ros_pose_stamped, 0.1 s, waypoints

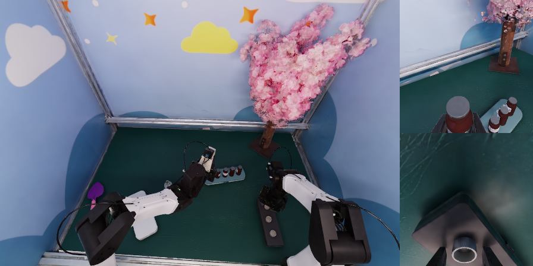R 261 -304 43, -1 0 -100, -57 -82 0, 37. L 403 -52 209, 88 -43 -19, -45 -89 -8, 25. Camera -56 -1 860, 68 0 -73, -1 -100 0
right_pose: {position: {x: 0.2611, y: -0.3043, z: 0.0432}, orientation: {x: 0.954, y: -0.300, z: -0.006, w: 0.000}}
right_gripper: {position: 0.0372}
left_pose: {position: {x: 0.4026, y: -0.0524, z: 0.2090}, orientation: {x: 0.744, y: -0.204, z: 0.625, w: 0.116}}
left_gripper: {position: 0.0247}

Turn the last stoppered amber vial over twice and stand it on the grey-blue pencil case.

right_pose: {position: {x: 0.2615, y: -0.3043, z: 0.0427}, orientation: {x: 0.954, y: -0.299, z: -0.007, w: -0.001}}
right_gripper: {position: 0.0380}
left_pose: {position: {x: 0.3996, y: -0.0456, z: 0.1419}, orientation: {x: 0.742, y: -0.176, z: 0.636, w: 0.118}}
left_gripper: {position: 0.0004}
